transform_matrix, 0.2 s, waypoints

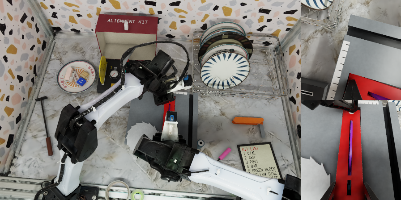R 211 -30 151, 65 -1 -76, -1 -100 0, 40. L 373 -36 134, 13 -49 -86, -97 -25 -1, 0. Camera -7 22 887, 43 2 -90, 8 -100 1
right matrix: 0.756 -0.014 0.654 0.211 -0.011 -1.000 -0.009 -0.030 0.654 -0.001 -0.756 0.151; gripper: 0.040
left matrix: 0.213 -0.968 0.131 0.373 -0.835 -0.250 -0.491 -0.036 0.508 -0.005 -0.861 0.134; gripper: 0.000

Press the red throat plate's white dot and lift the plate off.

right matrix: 0.756 -0.014 0.654 0.211 -0.011 -1.000 -0.008 -0.030 0.654 -0.001 -0.756 0.151; gripper: 0.000
left matrix: 0.199 -0.976 0.090 0.369 -0.854 -0.217 -0.473 -0.021 0.482 0.017 -0.876 0.152; gripper: 0.026
